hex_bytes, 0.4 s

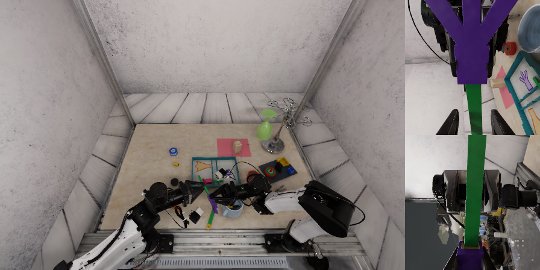R 40 663 265, -97 -10 -24, -10 99 -4, 23. L -4 662 308, 90 12 43, -11 99 -5, 33. Camera 886, 0 74 67, 100 0 0

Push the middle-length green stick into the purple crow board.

81E8028337B37CE7CBFFF81B7FC5F480A804803A65
